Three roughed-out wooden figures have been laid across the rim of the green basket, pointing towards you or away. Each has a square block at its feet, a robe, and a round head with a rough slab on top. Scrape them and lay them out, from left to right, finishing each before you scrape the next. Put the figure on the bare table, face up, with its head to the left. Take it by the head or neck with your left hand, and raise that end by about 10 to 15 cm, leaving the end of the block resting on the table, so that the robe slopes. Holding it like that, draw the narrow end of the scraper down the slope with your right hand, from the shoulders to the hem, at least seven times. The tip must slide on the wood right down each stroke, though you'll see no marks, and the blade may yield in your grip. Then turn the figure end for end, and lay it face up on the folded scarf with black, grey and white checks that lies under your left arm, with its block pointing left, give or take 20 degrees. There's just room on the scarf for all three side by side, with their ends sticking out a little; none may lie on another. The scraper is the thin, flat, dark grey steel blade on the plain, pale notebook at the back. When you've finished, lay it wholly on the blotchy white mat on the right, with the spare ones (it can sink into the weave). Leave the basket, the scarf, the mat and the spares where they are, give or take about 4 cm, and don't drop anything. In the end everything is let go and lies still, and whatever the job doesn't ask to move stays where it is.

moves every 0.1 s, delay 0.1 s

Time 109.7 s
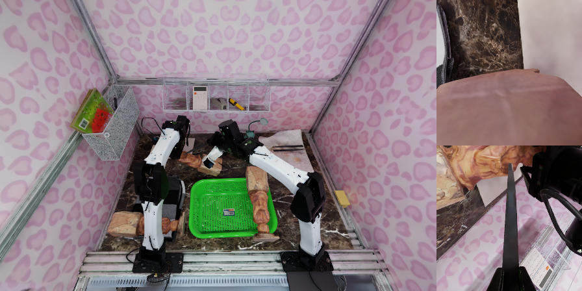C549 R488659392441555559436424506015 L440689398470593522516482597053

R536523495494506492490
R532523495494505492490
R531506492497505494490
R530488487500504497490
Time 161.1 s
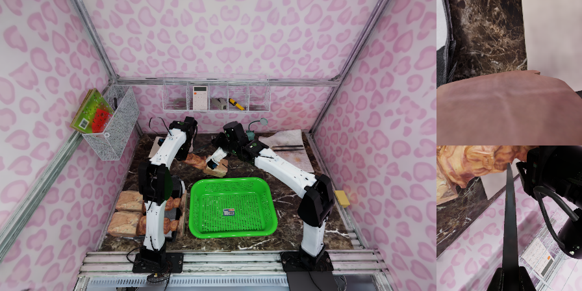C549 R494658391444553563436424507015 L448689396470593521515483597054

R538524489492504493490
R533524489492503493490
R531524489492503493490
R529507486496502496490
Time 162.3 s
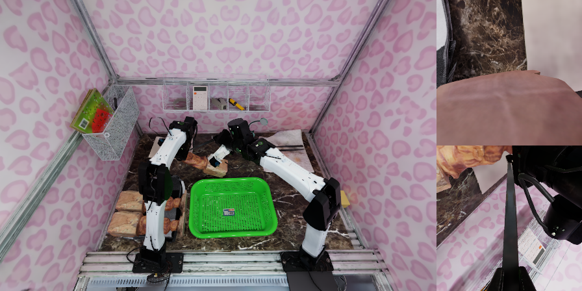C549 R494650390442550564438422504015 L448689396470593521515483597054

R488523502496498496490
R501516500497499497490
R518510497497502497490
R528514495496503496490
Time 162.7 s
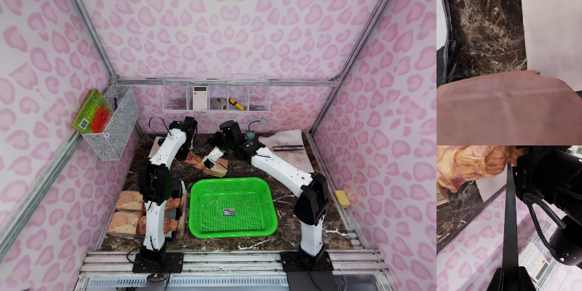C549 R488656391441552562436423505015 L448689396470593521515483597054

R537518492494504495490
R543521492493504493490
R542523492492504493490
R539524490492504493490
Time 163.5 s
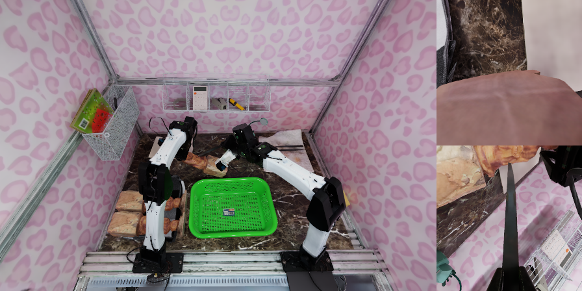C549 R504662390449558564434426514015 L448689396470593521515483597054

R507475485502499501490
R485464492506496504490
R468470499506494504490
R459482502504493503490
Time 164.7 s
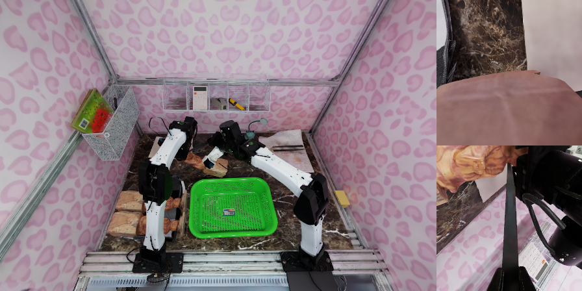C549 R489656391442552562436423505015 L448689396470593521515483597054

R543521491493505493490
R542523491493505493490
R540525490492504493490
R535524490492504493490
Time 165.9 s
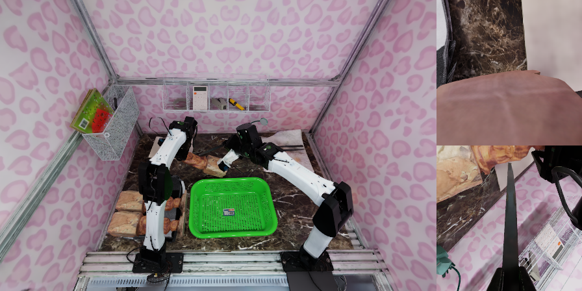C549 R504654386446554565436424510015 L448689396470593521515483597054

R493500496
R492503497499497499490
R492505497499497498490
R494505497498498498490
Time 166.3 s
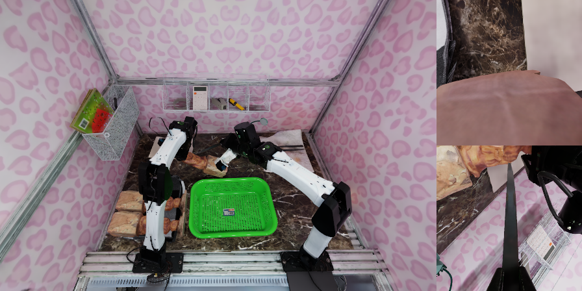C549 R502653386445553564436424508015 L448689396470593521515483597054

R495503497
R498503497
R500504497
R501506498
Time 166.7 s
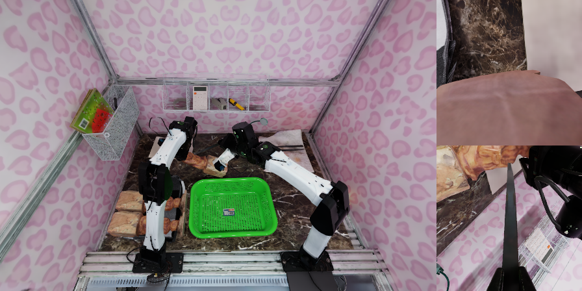C549 R500653386444553564436423507015 L448689396470593521515483597054

R501505498
R501505498
R501505498
R501503498
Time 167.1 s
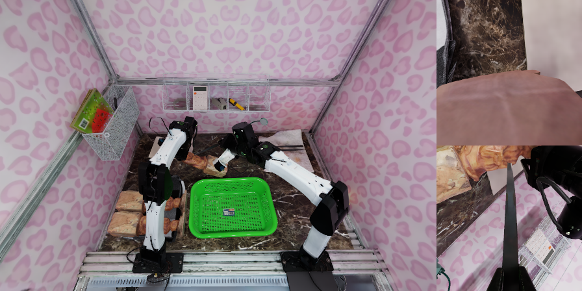C549 R500654386445554563435424508015 L448689396470593521515483597054

R501502499
hold
hold
hold
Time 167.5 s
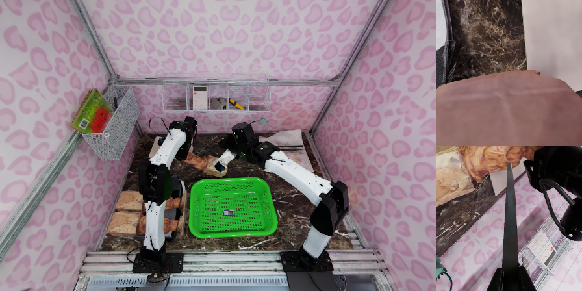C549 R501654385445555563435425509015 L448689396470593521515483597054

R493496504502499501490
R487492509503498502490
R478492512503497503490
R473494511503497503490
R471505509501496502490
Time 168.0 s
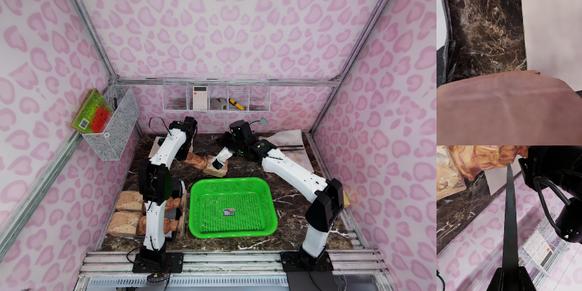C549 R497653388444553563435424507015 L448689396470593521515483597054

R470514508500496500490
R484514506499498500490
R497510503499500500490
R513511498498501498490
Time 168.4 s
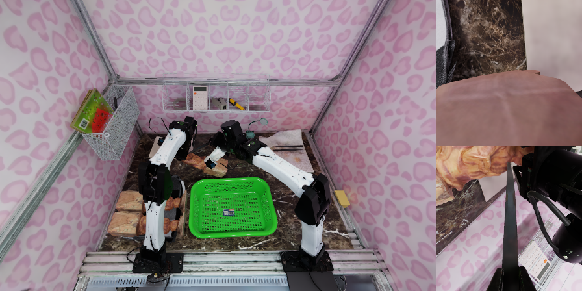C549 R490656391442554562435424505015 L448689396470593521515483597054

R524514496496503497490
R533519493495504496490
R540521492493505495490
R541524492493505494490
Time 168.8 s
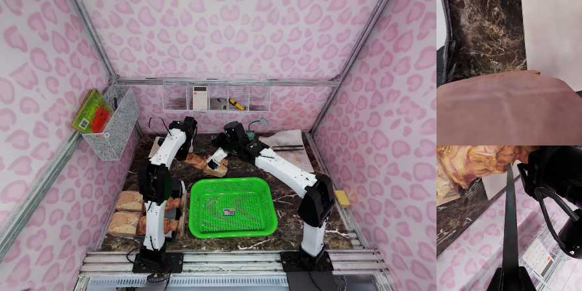C549 R494658391443554562435424507015 L448689396470593521515483597054

R538526492493505494490
R533525491493504494490
R530524491493504493490
R528505488497503496490
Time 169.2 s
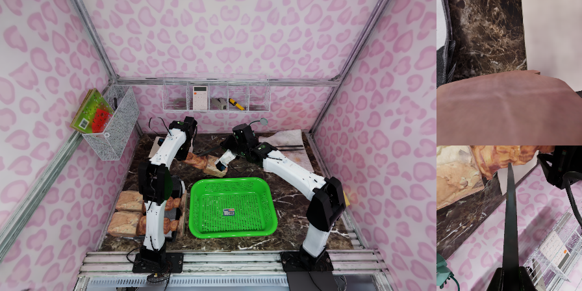C549 R504662390448557563435426513015 L448689396470593521515483597054

R528488484500503498490
R507475487503499501490
R484462494507497504490
R467466502508495505490
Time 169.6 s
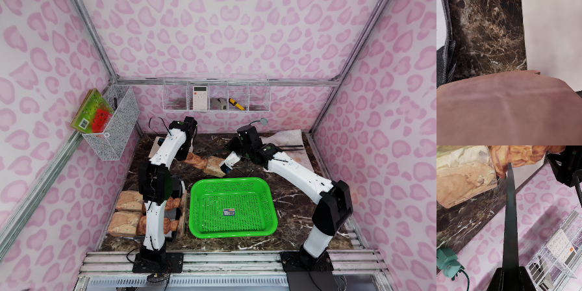C549 R507660387449559563433427514015 L448689396470593521515483597054

R457476505506494505490
R458493508503495502490
R465511510500496500490
R471519509499497499490
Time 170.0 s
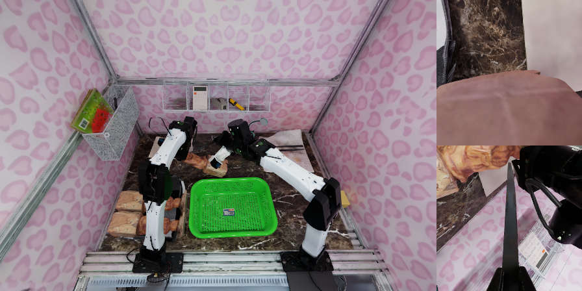C549 R492653389441552562436423504015 L448689396470593521515483597054

R488517505498499498490
R500510503499501498490
R515510499498502498490
R525514497497504497490
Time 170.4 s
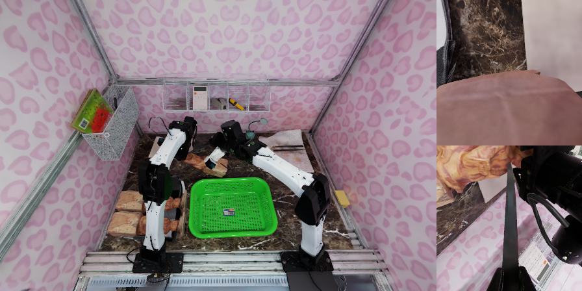C549 R489656390441553561435424505015 L447689396470593521515483597054

R534518495496505496490
R541521494494506494490
R542523495493506493490
R541525494493506493490
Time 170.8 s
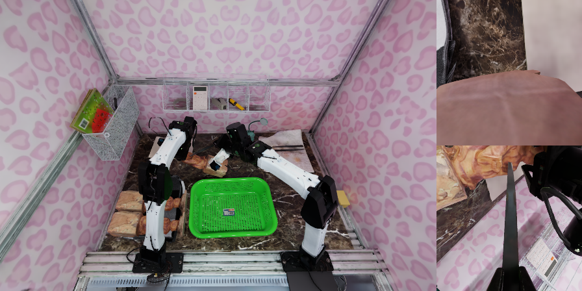C549 R497659390443555561435424509015 L447689396470593521515483597054

R536524493494506493490
R533524493494505493490
R531506490497505495490
R530488487501504498490
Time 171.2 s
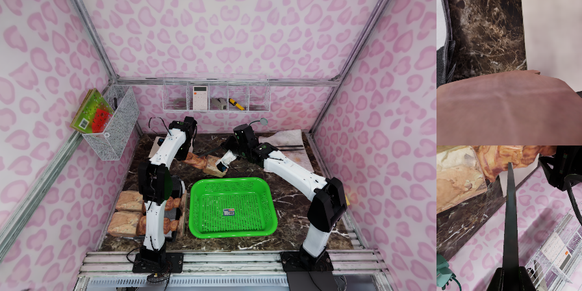C549 R504662389447558562434426513015 L447689396470593521515483597054

R508475489504500501490
R485463495507497504490
R468467502507496505490
R458476505506495504490
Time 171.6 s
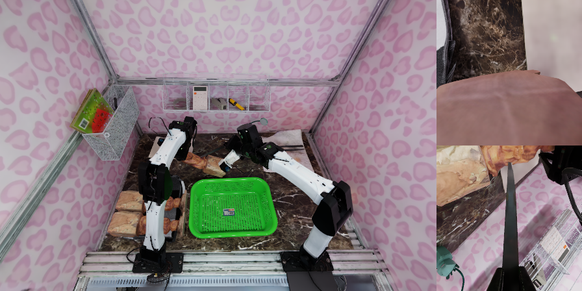C549 R503654388445554564436424509015 L447689396470593521515483597054

R458493507503495502490
R466512510500497499490
R473521510499498498490
R489518506498500498490
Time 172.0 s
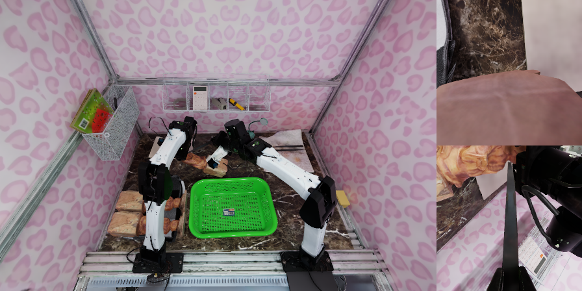C549 R491654389441552561436423504015 L447689396470593521515483597054

R502511503499501498490
R516509500498503498490
R526513499497504497490
R535517496496505496490
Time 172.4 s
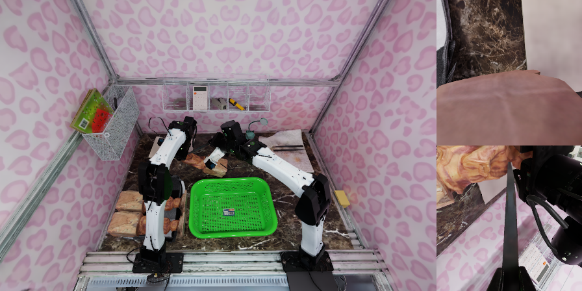C549 R489657390441553560436423504015 L447689396470593521515483597054

R542520495494507494490
R542522495494507493490
R540524494494506493490
R537524493494506493490
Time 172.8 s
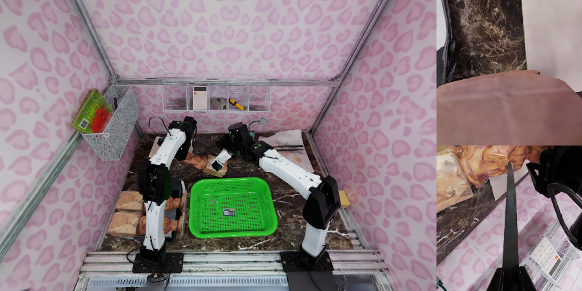C549 R499660389444556561435424510015 L447689396470593521515483597054

R534524494494506493490
R532506491497505495490
R529488486501504498490
R514478486503501500490
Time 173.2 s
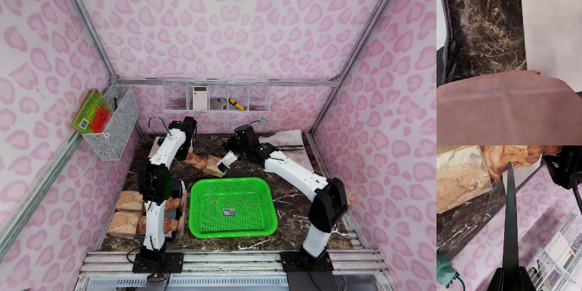C549 R506663389448559562434427515015 L447689396470593521515483597054

R496468489506498503490
R489474494506498503490
R487480495504498502490
R490488497503499501490
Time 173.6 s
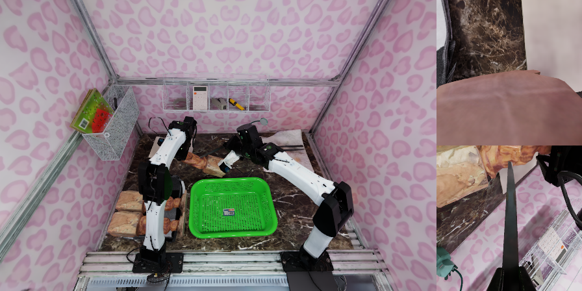C549 R505657386446557563434425511015 L447689396470593521515483597054

R493493500502499501490
R493498501
R492500501
R492498501501499500490
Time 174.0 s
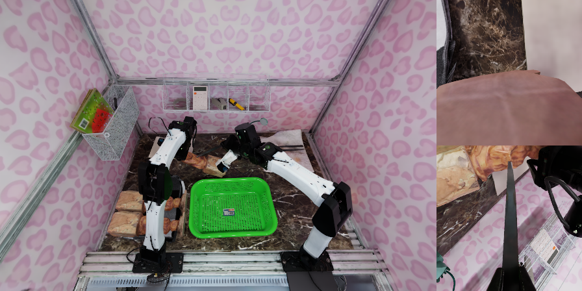C549 R502655385444555562435425509015 L447689396470593521515483597054

R495497501
R499497501
R500498501
hold
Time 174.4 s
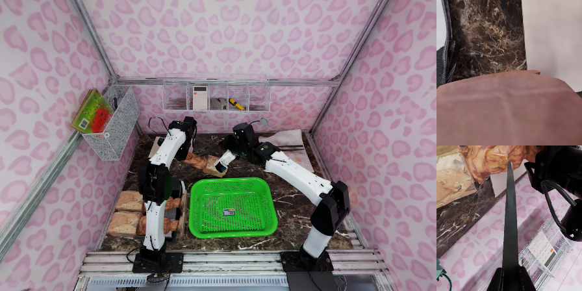C549 R501655385444555562435425508015 L447689396470593521515483597054

hold
R492494506502501501490
R484490512504501502490
R477491514504500502490
R475496513503499502490
R475507511501498501490
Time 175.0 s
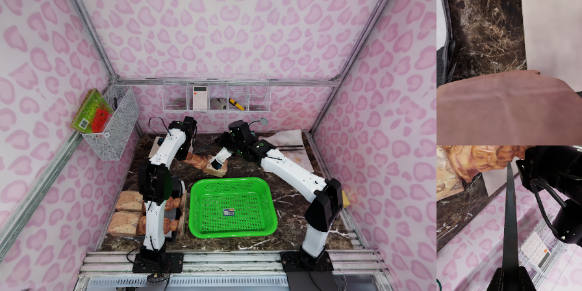C549 R494653389442552563436423505015 L447689396470593521515483597054

R474516510500498499490
R487516507499500499490
R499511504
R515511499498502498490
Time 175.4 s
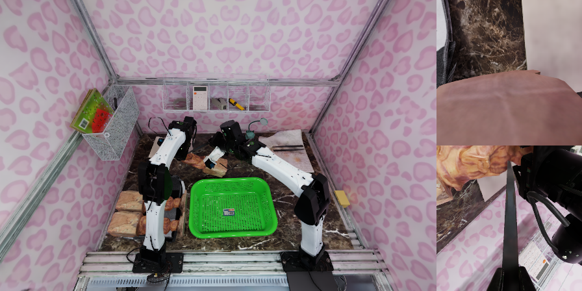C549 R489656391442553562435424504015 L447689396470593521514483597054

R525515498497504497490
R534519494495505496490
R542522493493506494490
R543525493493506493490
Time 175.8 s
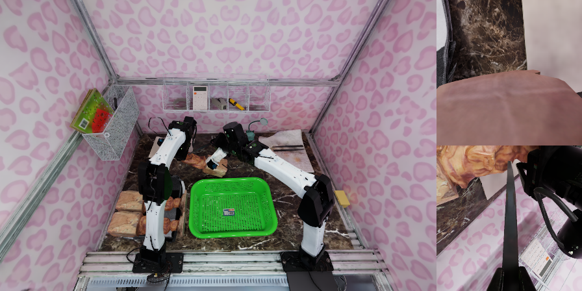C549 R495658391444553563435424507015 L447689396470593521514483597054

R540526493492506493490
R535526492493505494490
R533526493493505493490
R531507489497504496490
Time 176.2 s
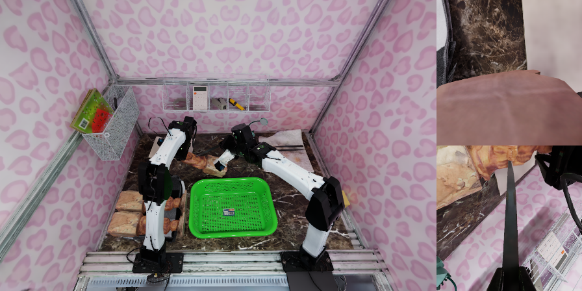C549 R503662390447557563435425513015 L447689396470593521514483597054

R529489485500503498490
R507476488503499501490
R484464494507497504490
R467467501507495505490
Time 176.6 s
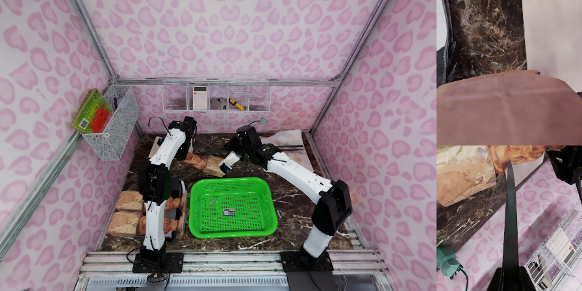C549 R507660388449558564433427514015 L447689396470593521514483597054

R457477504506494504490
R458494507503494502490
R466514509499496499490
R472522509498497498490
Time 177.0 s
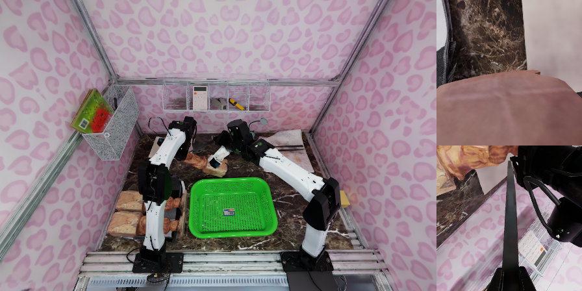C549 R492653390442551563437423504015 L447689396470593521514483597054

R488519505497499498490
R502513501498500498490
R517511497497502497490
R527515496496504496490
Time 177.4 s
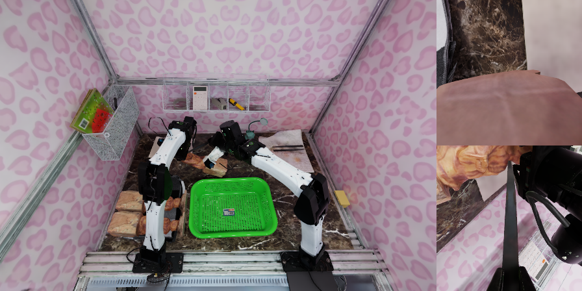C549 R489656391442552562436423504015 L447689396470593521514483597054

R535519493494504495490
R542522492493505494490
R542525492493506494490
R540526491493505494490
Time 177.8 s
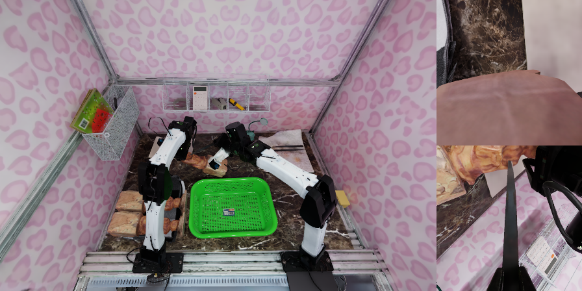C549 R496659391445554563435424508015 L447689396470593521514483597054

R534525491493504493490
R531524492493504493490
R528506488497503496490
R528489484500502499490
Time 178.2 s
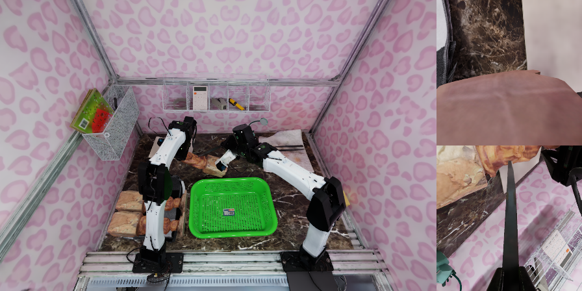C549 R505663390449558564434426514015 L447689396470593521514483597054

R507475487503499501490
R484462494507497504490
R467466501507495505490
R457477505506494505490
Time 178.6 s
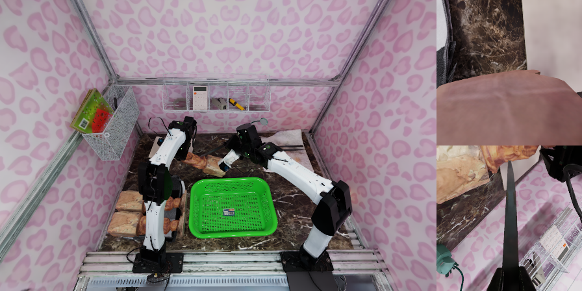C549 R505656388448555565435425511015 L447689396470593521514483597054

R458496507503494502490
R466514509499496499490
R471520509498497499490
R487516505498499499490
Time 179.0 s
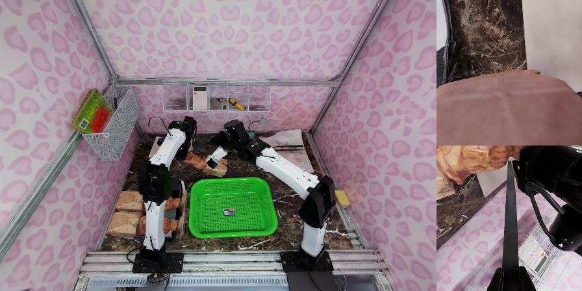C549 R490655391442552563436424504015 L447689396470593521514483597054

R501512501498500499490
R516512498497502498490
R526515497496503497490
R534519493495504496490
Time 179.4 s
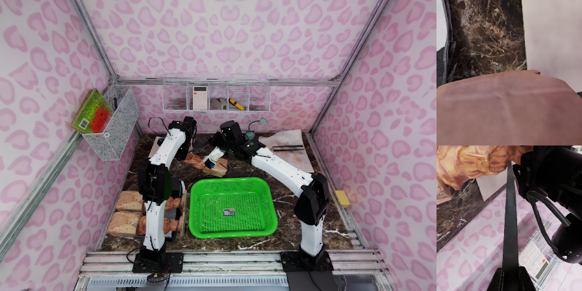C549 R489656391442552563436423504015 L447689396470593521514483597054

R541522492493505494490
R541524492493505494490
R539526492493505493490
R535526491493504493490
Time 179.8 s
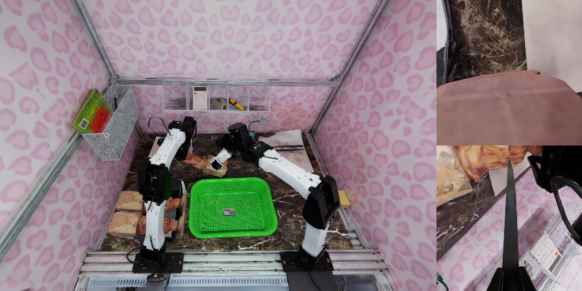C549 R499660391446555564435424510015 L447689396470593521514483597054

R531525491493504493490
R528506488497503496490
R528488484500503499490
R531476482502503501490
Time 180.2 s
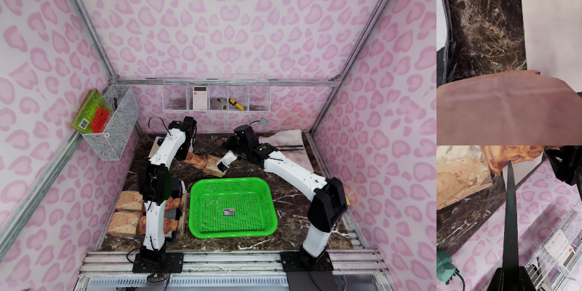C549 R506663390449558564433427514015 L447689396470593521514483597054

R534466483505504503490
R534470487505505503490
R530481489504504502490
R525492491502504500490
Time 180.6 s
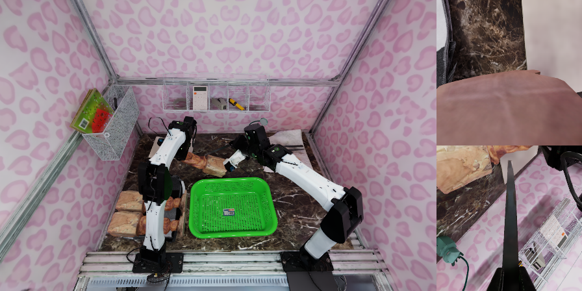C549 R514654385450554567436424513015 L447689396470593521515483597054

R521498492501503500490
R519497494501503500490
R518494494501503501490
R517492494502503501490
